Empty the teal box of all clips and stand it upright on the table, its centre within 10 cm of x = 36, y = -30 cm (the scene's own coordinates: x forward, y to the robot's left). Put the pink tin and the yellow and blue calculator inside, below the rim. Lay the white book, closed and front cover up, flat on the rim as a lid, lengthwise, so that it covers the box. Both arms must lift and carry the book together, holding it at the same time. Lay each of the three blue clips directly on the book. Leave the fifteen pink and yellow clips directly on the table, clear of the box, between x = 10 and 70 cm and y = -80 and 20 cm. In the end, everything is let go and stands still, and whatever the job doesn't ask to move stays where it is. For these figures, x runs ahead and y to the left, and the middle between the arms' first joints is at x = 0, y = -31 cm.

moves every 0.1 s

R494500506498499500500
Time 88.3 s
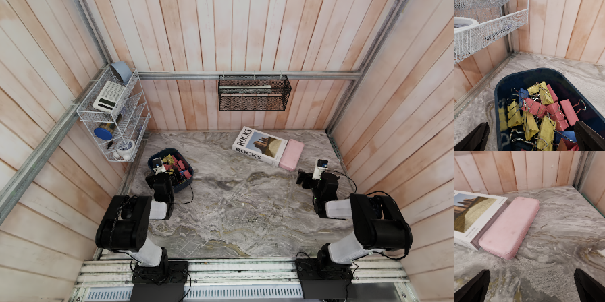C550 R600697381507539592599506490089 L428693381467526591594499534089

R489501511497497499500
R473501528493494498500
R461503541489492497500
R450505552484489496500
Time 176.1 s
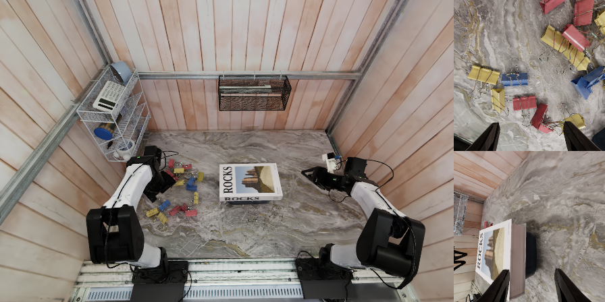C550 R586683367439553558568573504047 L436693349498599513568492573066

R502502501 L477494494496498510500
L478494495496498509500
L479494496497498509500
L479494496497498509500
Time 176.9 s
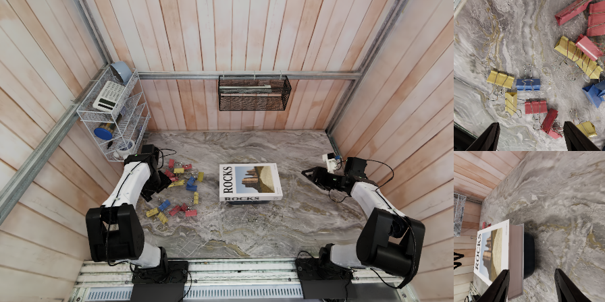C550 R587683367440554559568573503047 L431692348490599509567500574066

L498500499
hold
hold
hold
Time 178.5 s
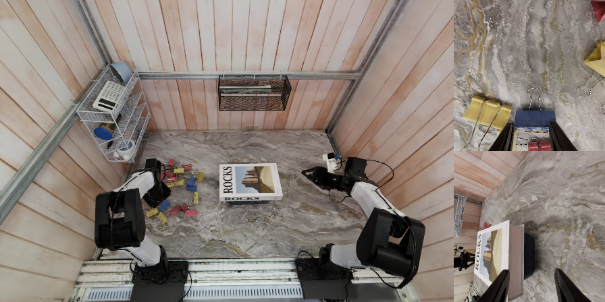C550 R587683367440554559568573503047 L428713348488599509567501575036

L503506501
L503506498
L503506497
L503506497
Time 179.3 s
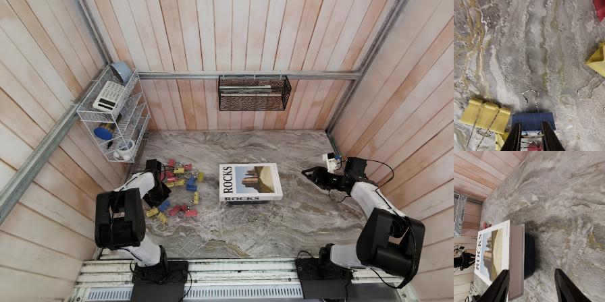C550 R587683367440554559568573503047 L428714348488599509567501575020

L502500500500501499481
hold
L502494500
L501489500
L501475500
L501461501
L500448503
L500443503
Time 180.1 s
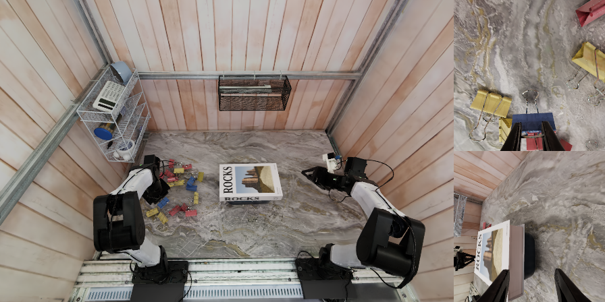C550 R587683367440554559568573503047 L428708349489599509567500575020

L500453498
L501465494
L501479492
L501485494
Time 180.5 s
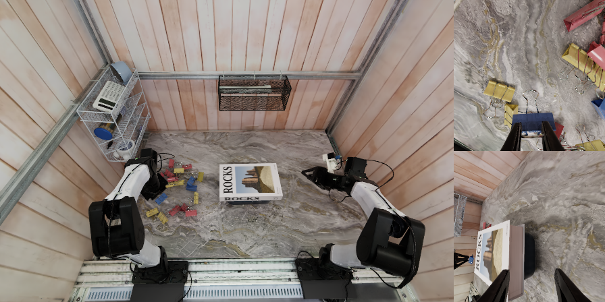C550 R587683367440554559568573503047 L428699349489599509567500575020

L500486498
L500486500
L499486502
L499486503
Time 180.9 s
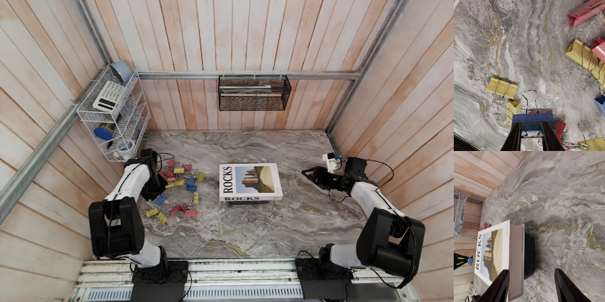C550 R587683367440554559568573503047 L428698348490599507567502575020

L499487503503500501490
L499492502
L500497500
hold
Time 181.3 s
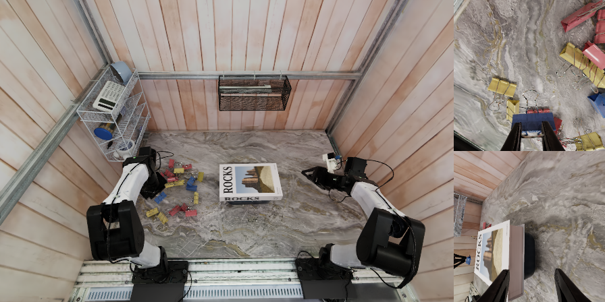C550 R587683367440554559568573503047 L428695349489599510567500574020

hold
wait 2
L507498502501501500490
L514495503502503501490
L535488507504506501490
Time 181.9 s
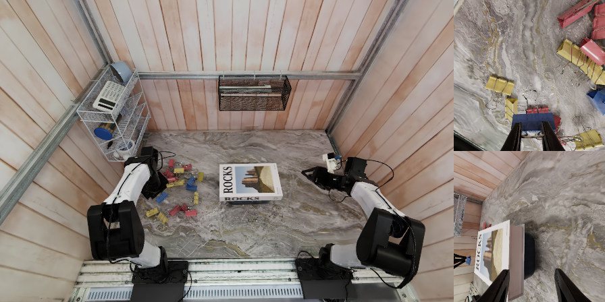C550 R587683367440554559568573503047 L431695349490599510569500572020

L552481509506508502490
L567477512509510503490
L572476512510510503490
L572478512510510503490
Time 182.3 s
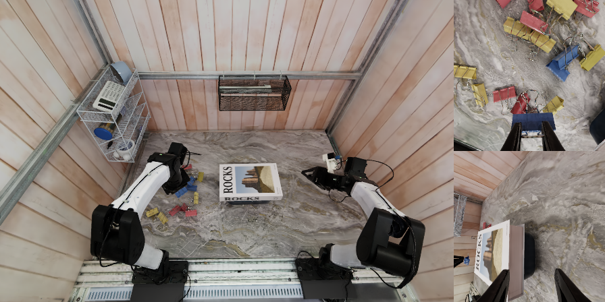C550 R587683367440554559568573503047 L452689352491598519581495559020

L571479514510509503490
L571482515510508504490
L572486516509509505490
L572488516510509505490
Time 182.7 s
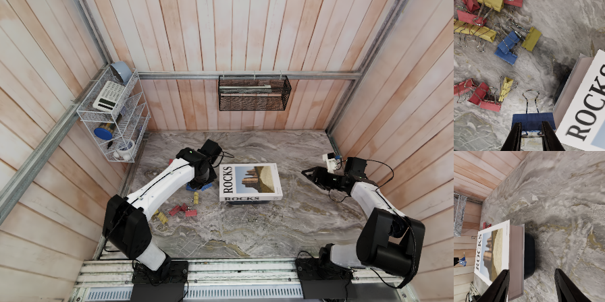C550 R587683367440554559568573503047 L479681356495595532590490543020

L572488518510510505490
L572493518511510505490
L574497519511511506490
L574501518511511506490
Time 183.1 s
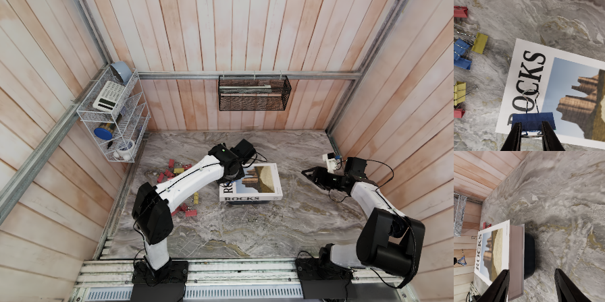C550 R587683367440554559568573503047 L509676360500590543597489524020

L576502520512512506490
L575502520512513506490
L576502520512514506490
L568505518510514507490
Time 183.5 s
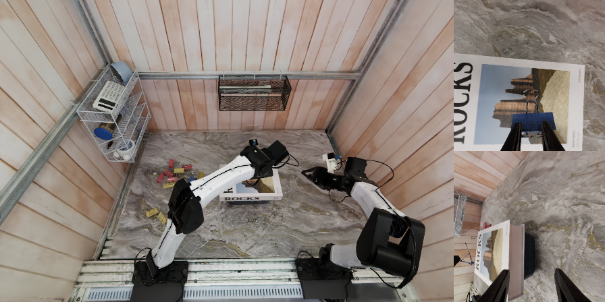C550 R587683367440554559568573503047 L537674366507584553599487507020

L561510517508513509490
L531523513502508513490
L504536509497504516490
L483540502493502518490
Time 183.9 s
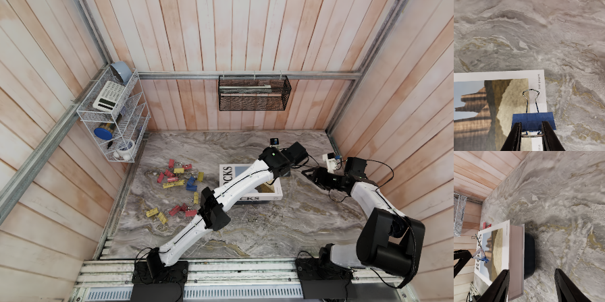C550 R587683367440554559568573503047 L552678369510582556599491496020

L482532502494500515490
L488519506497499510490
L494513507499499506490
L497512506500499505522
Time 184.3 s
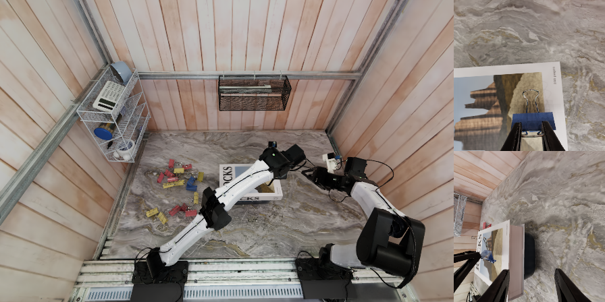C550 R587683367440554559568573503047 L549681368504585553600497496021

L498512507500499505522
L498513507500499505518
L498513507500499505500
L498512506500499504500
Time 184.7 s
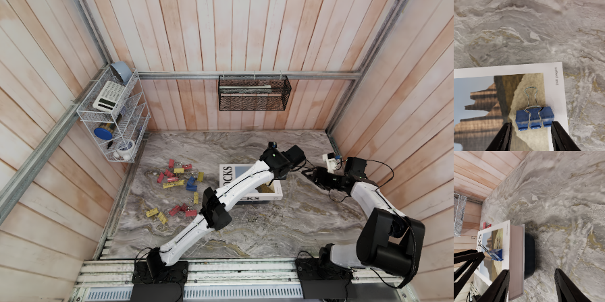C550 R587683367440554559568573503047 L548683369502585553600499496040

L498508505500499503500
L499502504
L500498502
L501498501
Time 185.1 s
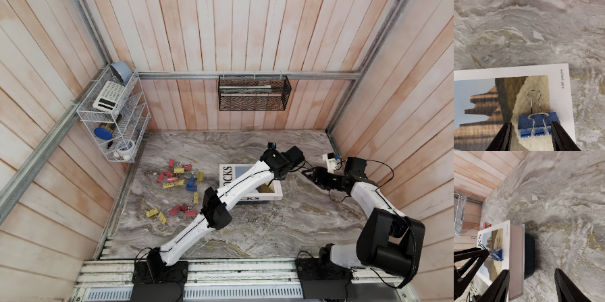C550 R587683367440554559568573503047 L548685370500585553600502497040

L502498500
L502498500
L502499500
L502499500
L502499500
hold
L501493499501500498500
L501486499503500496500
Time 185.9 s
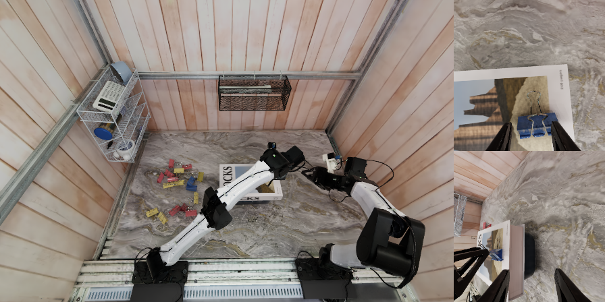C550 R587683367440554559568573503047 L548685370501584554600501497040

L495467498504502494534
L489450496506503492534
L469458492495512503518
L467484490491512510500
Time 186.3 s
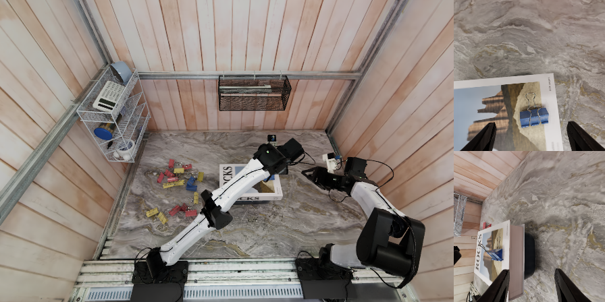C550 R587683367440554559568573503047 L546673371508581557600496492074

L474495491491509509500
L487495491494506504500
L497492489496505500500
L500491489497504498500
